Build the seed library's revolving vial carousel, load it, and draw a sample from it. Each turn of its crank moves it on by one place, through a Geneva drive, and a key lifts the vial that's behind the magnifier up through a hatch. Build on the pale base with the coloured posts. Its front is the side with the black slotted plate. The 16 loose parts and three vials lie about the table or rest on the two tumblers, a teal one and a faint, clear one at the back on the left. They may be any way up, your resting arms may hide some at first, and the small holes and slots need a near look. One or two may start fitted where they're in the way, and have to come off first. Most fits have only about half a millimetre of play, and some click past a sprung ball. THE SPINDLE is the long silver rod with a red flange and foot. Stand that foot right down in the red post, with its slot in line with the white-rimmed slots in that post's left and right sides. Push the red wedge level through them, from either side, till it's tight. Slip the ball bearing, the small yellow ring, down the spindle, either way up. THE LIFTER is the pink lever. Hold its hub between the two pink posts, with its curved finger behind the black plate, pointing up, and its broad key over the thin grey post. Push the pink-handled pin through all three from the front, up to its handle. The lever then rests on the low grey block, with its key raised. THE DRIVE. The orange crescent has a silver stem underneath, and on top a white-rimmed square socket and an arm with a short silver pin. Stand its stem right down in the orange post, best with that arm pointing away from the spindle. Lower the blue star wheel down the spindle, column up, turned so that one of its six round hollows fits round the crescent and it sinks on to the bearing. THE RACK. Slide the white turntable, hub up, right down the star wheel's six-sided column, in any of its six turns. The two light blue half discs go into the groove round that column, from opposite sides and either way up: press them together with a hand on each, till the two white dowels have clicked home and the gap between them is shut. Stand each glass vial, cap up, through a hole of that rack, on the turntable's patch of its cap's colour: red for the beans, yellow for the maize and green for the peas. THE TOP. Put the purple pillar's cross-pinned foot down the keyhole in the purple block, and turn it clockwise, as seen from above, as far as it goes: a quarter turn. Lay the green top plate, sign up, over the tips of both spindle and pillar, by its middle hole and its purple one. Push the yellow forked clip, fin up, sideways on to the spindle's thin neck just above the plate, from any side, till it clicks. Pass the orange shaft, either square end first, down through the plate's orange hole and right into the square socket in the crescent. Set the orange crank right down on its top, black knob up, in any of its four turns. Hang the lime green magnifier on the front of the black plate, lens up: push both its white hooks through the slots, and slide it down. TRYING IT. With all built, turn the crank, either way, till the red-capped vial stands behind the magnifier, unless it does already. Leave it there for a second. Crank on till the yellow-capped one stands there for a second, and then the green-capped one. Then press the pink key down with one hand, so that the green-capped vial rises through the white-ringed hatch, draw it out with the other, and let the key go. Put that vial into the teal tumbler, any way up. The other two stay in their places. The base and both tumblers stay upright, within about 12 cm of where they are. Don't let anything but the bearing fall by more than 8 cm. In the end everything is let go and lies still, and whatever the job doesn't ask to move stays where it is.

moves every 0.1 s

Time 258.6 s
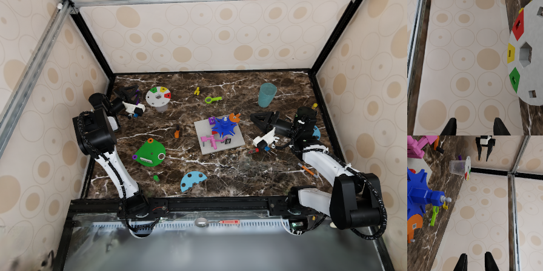C562 R542679366414516549482402501019 L420693415565503576497600498038

L498526495499501497500
L499521494498501497500
L499521494497501496500
L499521495496500496500
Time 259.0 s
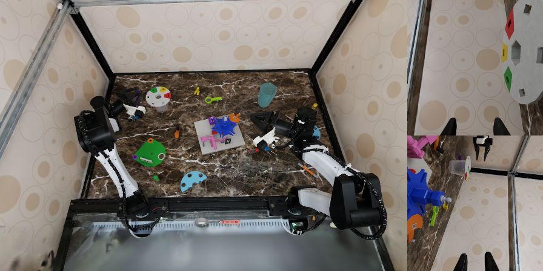C562 R542679366414516549482402501019 L420695415566501575497600502038

L498523495496500496500
L498524495495500496500
L497525495495500496500
L498521496495500496500
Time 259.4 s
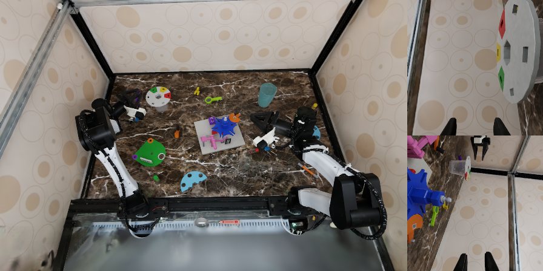C562 R542679366414516549482402501019 L419698415566500575497600503038

L498518496495500496500
L499515496495500496500
L499514496495500496500
L498514497494500496500
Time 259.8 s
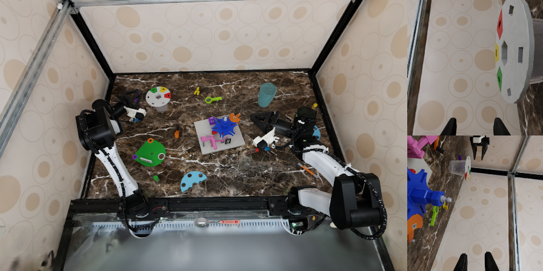C562 R542679366414516549482402501019 L419699415567500574497600503038

L498515497494499496500
L499514497495499496500
L500510497496500497500
L501507497497500498500
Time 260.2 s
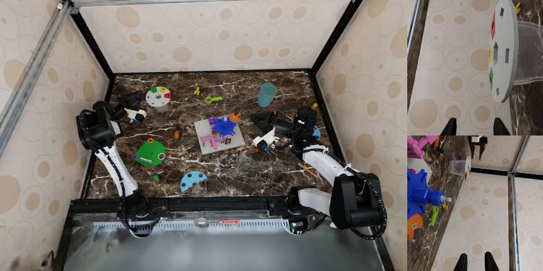C562 R542679366414516549482402501019 L419702414567500575500600499038

L500502499
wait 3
L504509505
L507518509500499500500
L507518509
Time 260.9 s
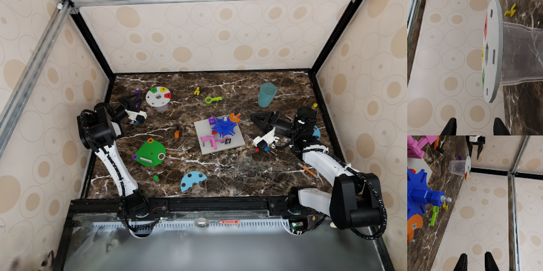C562 R542679366414516549482402501019 L419705414566501575501600497038

L510511514
L512499519504499502500
L512493521505499502500
L511494519504499502500
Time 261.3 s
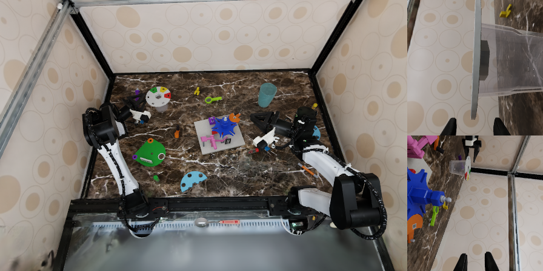C562 R542679366414516549482402501019 L423710418567502575502600496038

L508496516503498501500
L507496515503498501500
L506496514503499501500
L507495514
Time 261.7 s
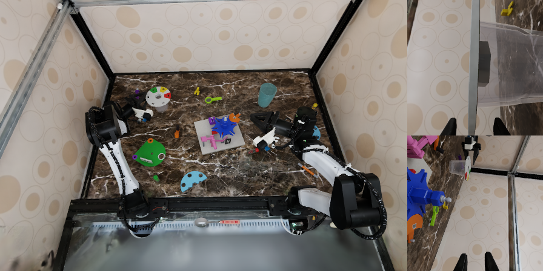C562 R542679366414516549482402501019 L425710420566502575501600497038

L507495514
L507495513
L506497510
L504498508
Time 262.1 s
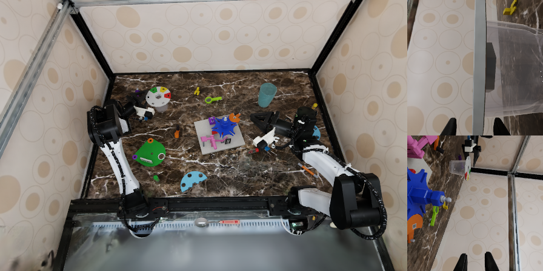C562 R542679366414516549482402501019 L426709422566501575501600498038

L502498507
L502498507
L502498507
L502498507
L502498505
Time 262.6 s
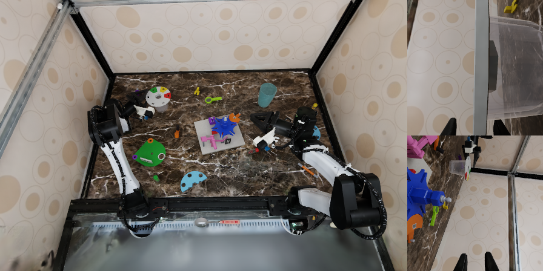C562 R542679366414516549482402501019 L426709423566501575501600499038

L502499503
hold
hold
hold
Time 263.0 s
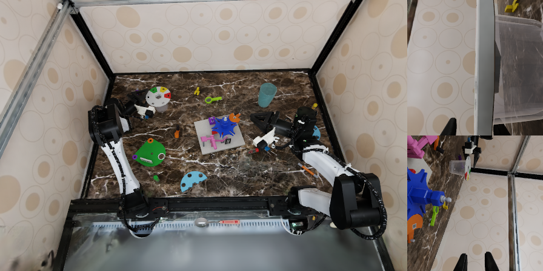C562 R542679366414516549482402501019 L427709424566501575501600499038

hold
hold
L500500500500500500463
L500500500500500500463
L500499500500500500486
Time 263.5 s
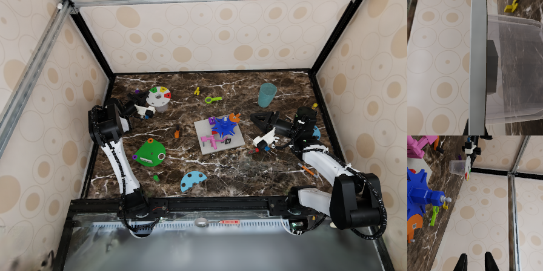C562 R542679366414516549482402501019 L427709424566501575501600498004

hold
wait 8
R486499497502506499508 L500485500
R472499494503512497508 L500472499
R475498494503512498505 L500473499
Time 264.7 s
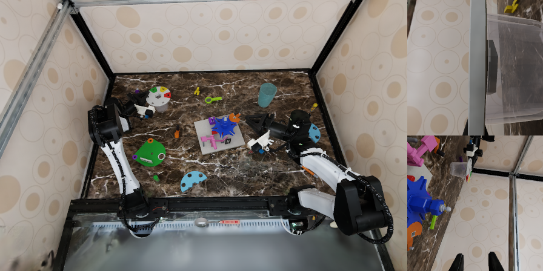C562 R537680364415518550480402500027 L427709424566502575501600497004

R478496500504518498511 L503466497499499501497
R480497506504523498510 L506466494497499500497
R476498503504522498505 L507471492496499500497
R477496504505525498510 L513479485491499500497
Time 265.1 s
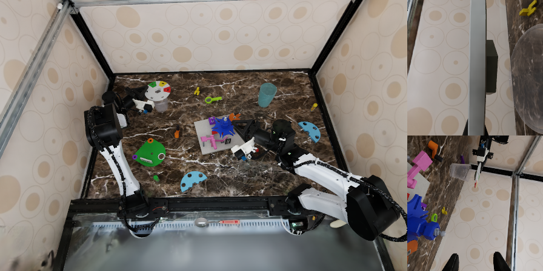C562 R524680359422520559475403500039 L428698423565503576502600494004

R478493507506528498510 L519489479485497500497
R481494509506527499506 L520496478484497500497
R480489510507528499509 L523495476481497501497
R477479512510530501509 L524498475479496501497
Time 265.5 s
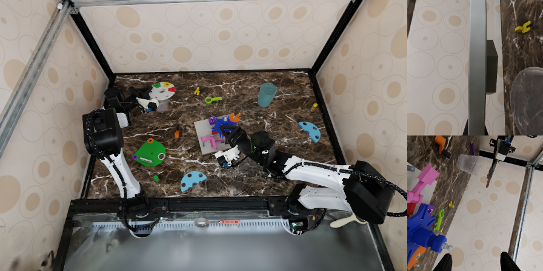C562 R514685356436525572466406503053 L435694418563515576503598478004

R484473513510525504500 L517502478482497500497
R488475511509521505500 L520502475480497500497
R494477511507520505500 L521505472477496500497
R494479509506515505500 L526504466473495500497
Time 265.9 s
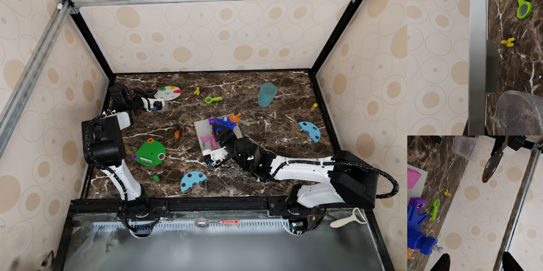C562 R508683356449522583464407502055 L443693411561530574504591460004

R496481506505509506500 L532499463472496499497
R502484507504507506500 L530501462470495498497
R501485505503505505500 L527504463468494498497
R499487504503503505500 L526502464469494498497
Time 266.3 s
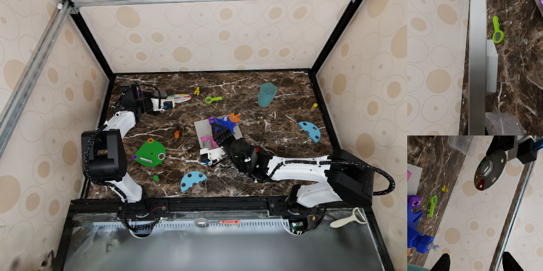C562 R508682357453519586465406502055 L453693401559547566505579439004

R499488504502503505500 L527497466470494499497
R498489504502502504500 L527493465471493498497
R497492503501501503500 L527492464471493498497
R498495501 L526492463471493498497
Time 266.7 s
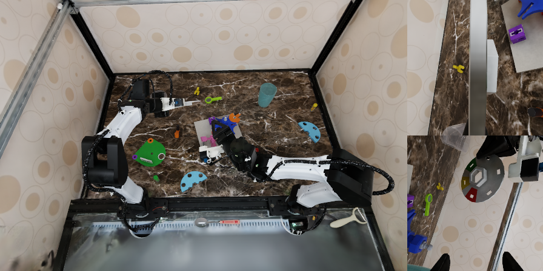C562 R507679358455516588469405501055 L465691391557565550509555417004

L527492462471493498497
L527492462471493498497
L527492461471493498497
L526493463471493498497
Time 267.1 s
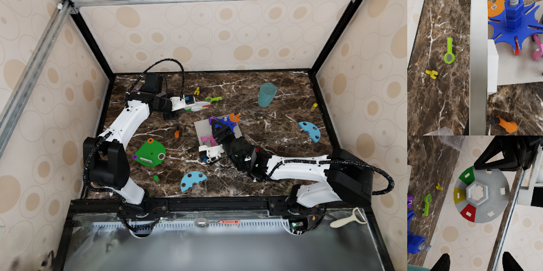C562 R507678358455516588469405501055 L475688380555576534514532406004

L523496466472494498497
L517501472476495499497
L513504475479496499497
L512503478482496499497
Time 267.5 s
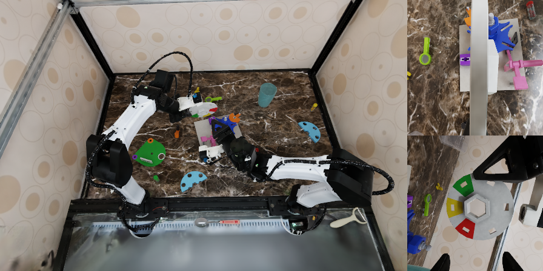C562 R507678358455516588469405501055 L481686373554581520519511402004

L512500482485497499497
L511498485487498498497
L509498488489499498497
L506499490492500498497
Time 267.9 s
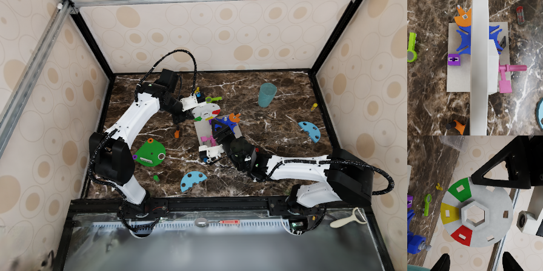C562 R507678358455516588469405501055 L484686369553584513522501402004

L508499491493500498497
L509498490493501497497
L510497490492501497497
L510497490492501497497
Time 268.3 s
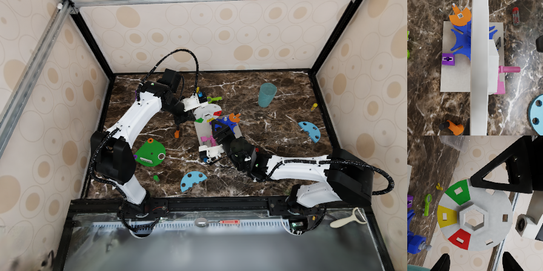C562 R507679358455516588469405501055 L485686368553584510523497403004

L508498492494501497497
L507498493495501497497
L505498494496502496497
L505498495497502496497
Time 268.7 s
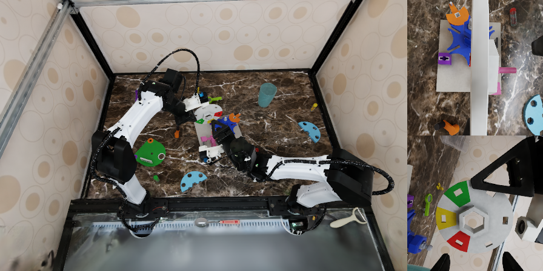C562 R507679358455516588469405501055 L486685367552585508524494403004

L505498496498502496497
L505497496498502496497
L505498497498502497497
L503499498498502498497
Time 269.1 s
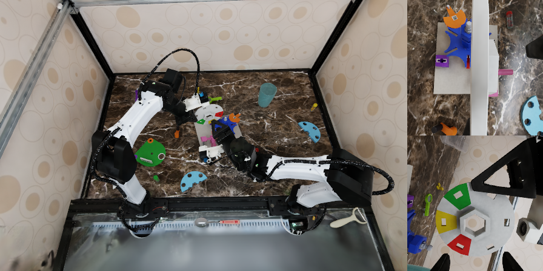C562 R507679358455516588469405501055 L487685366554584506523492403004

L502499499
hold
hold
hold
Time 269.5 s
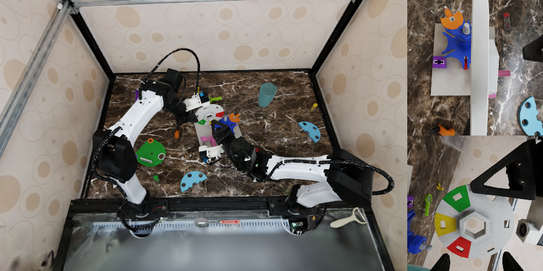C562 R507679358455516588469405501055 L488685365555583504523490403004

hold
hold
hold
hold
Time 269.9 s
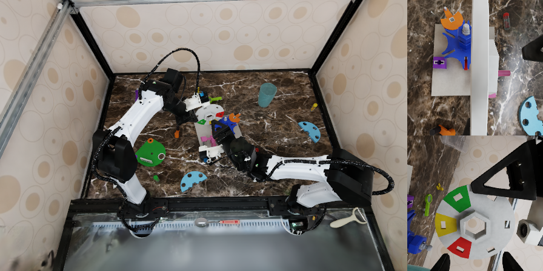C562 R507679358454516588469405501055 L488685365555583504522490403004

R497501509
R494503517499501500500
R491505520
R491508519
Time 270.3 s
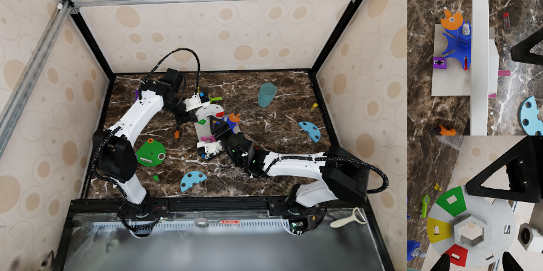C562 R505678362455517588469405502055 L488685365555583504522490403004

R492508514
R493505512
R493503511
R494502509
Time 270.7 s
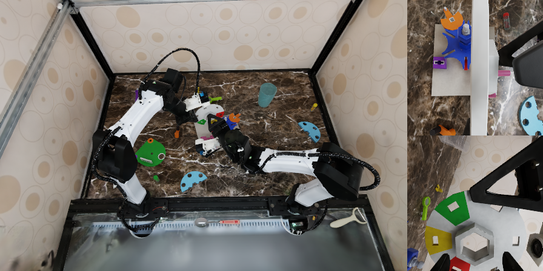C562 R504680365455518588468405503055 L488685365555583504522490403004

R495503509
R495503509
R495502510
R496502507
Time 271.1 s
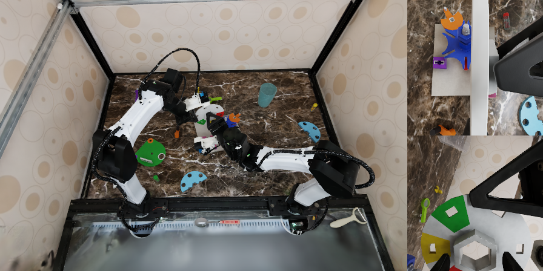C562 R503680368455518587469405504055 L488685365555583504522490403004

R497501504
R498502503
R499502503
R499502503
R499502503
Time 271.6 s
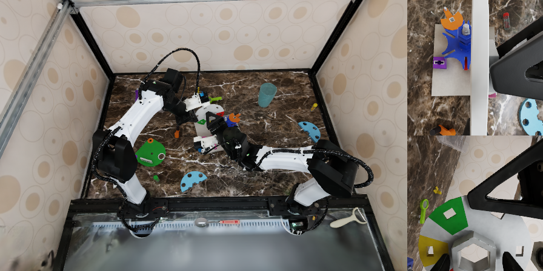C562 R502680368455518587469405503055 L488685365555583504522490403004

R499502502
hold
hold
R500500500501500500460
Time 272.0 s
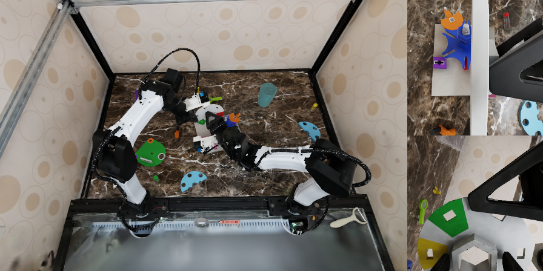C562 R502681369455517588469405503048 L488685366555583504522491403004

R500501500500500499460
R500500500500500500460
R500500499500500500460
R500500499500500500460
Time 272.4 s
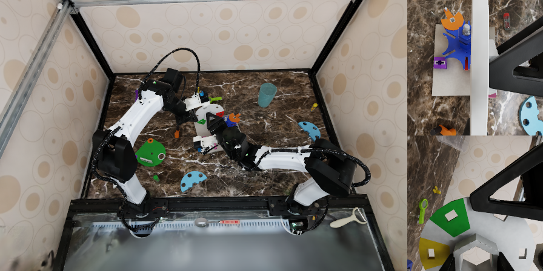C562 R502681369455517588469405502042 L488685366555583505522491403004

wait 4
L500501500500499500515
L499501500500499500515
L500501500500500500512
hold
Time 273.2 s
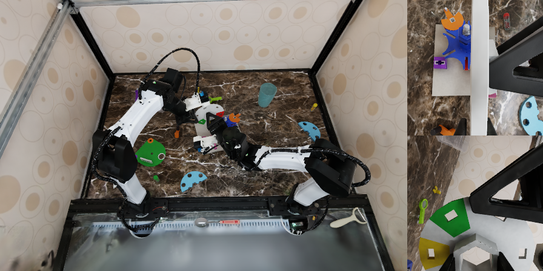C562 R502681369455517588469405502042 L488685366555583505522491403017

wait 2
L495494499
L490487498
L484477497
L479467497
L481467495
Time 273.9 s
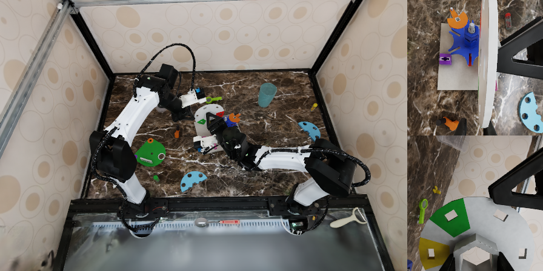C562 R502681369455517588469405502042 L484679367555583506524492403018

L484472491
L490482489
L495487490
L498491491
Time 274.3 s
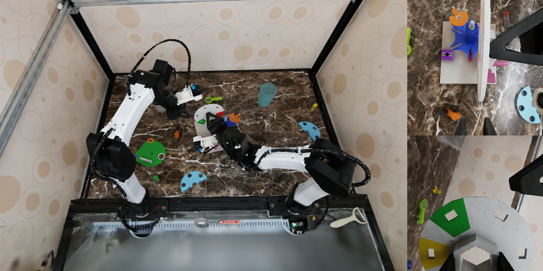C562 R502681369455517588469405502042 L480676366554584505523491403018

L500491493
L500490495
L500490495
L500491496
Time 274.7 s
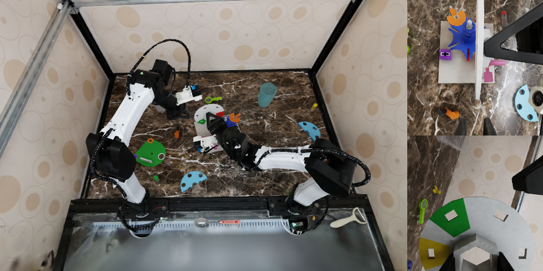C562 R502681369455517588469405502042 L480675365554584504522490403018

L500493497
L500495498
L501497499
hold
